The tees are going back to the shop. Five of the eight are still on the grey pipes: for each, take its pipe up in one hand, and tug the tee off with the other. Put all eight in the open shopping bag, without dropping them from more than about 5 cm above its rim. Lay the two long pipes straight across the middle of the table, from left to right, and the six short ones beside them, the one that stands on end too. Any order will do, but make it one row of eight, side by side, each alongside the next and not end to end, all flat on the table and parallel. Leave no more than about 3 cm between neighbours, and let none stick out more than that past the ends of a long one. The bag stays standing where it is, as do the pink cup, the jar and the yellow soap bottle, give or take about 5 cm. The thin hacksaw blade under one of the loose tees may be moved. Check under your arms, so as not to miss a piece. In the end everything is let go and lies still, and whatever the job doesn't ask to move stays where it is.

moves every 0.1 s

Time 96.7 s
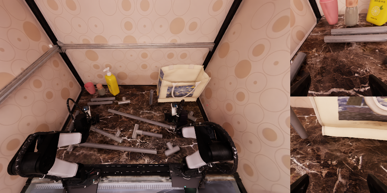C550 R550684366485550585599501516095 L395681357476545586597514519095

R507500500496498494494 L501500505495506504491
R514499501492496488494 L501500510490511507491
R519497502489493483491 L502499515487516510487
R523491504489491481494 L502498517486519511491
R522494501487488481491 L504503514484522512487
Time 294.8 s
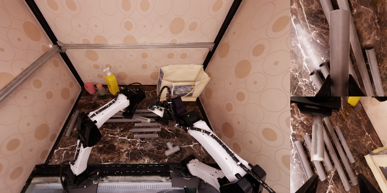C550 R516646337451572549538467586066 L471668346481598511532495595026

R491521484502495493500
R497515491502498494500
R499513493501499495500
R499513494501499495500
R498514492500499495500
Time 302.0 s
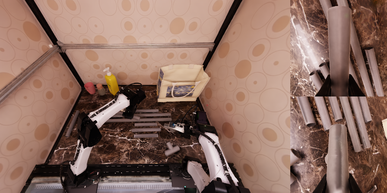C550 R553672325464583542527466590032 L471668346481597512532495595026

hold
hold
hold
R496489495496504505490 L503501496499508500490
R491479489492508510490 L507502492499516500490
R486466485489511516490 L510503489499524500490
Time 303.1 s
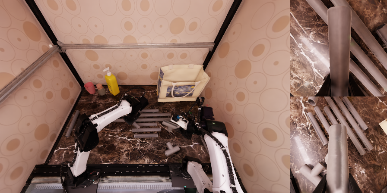C550 R546653318450578537550492586032 L475675338482597513567503574026

R481459480481517523490 L517487494504530495490
R482458482481517523490 L518488493504531495490
R484457486482517522490 L518488493504531495490
R485456489483518522490 L519486493504531495490
R489456495485518521490 L519486494504531495490
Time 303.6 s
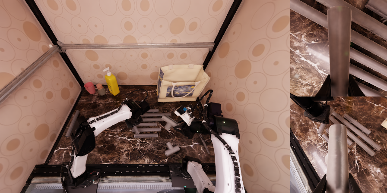C550 R540635314439571537565517574032 L479677334487598516589504546026

R492457501486517520490 L519486493504531495490
R498459511490516518490 L519487493504530494490
R502461518494515516490 L519486493504530494490
R509467526500512512490 L520486493504531494490
R513471531505510509490 L520486493505531494490
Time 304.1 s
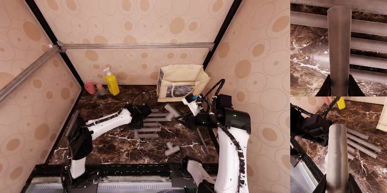C550 R542620319435562544573534559032 L483678329493598518599505512026

R517476536509507507490 L520487493505531494490
R519479540514506505490 L520487493504531494490
R521481544517504503490 L521486493504531493490
R521481544520503502490 L521486493504531493490
R523482546522502502490 L521486492505531493490
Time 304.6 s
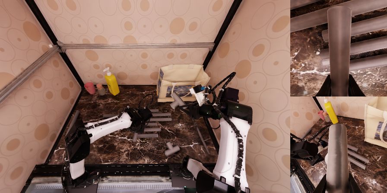C550 R549615333436551557576531558032 L486680325499598517597505477026

R524485547522501502490 L522486492505531493490
R525488548522501502490 L522486492505531492490
R525488548522500502490 L523486492504531492490
R525488548523500502490 L523486493504531492490
R525486548523500502490 L523485492505531492490
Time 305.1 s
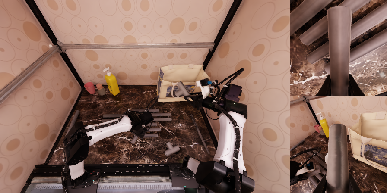C550 R558613350435534568576521562032 L490682320505599515583504444026

R524486548523500502490 L523486491505532492490
R524485549523499502490 L522486491504532492490
R524485549522499502490 L523486491504532491490
R524485548521500502490 L523487492504531491490
R523485548519500502490 L523488490504531491490
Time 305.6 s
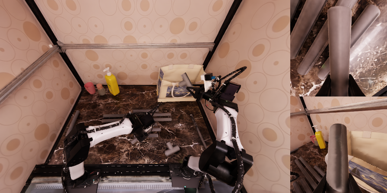C550 R565612367433516573574512566031 L494684316510599511558503419026

R521485547518501502490 L524487490504532491490
R518486548515501501490 L523489490504532491490
R515486548513502500490 L523490490504532491490
R510486548509503498490 L522494490503531492490
R507486549507505496490 L522495490503531492490
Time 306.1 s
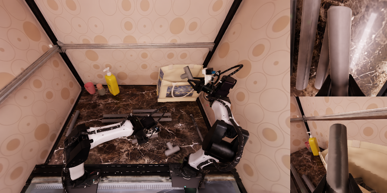C550 R571612384432506573574508567031 L498685312516598507526502404026

R503492549500508493490 L520506493502527492490
R502502550494511491490 L517517495502523493490
R499513547487514489490 L514516497501515494490
R498523542482515488490 L513508499501510494490
R501527530483513490490 L515497501502506492490
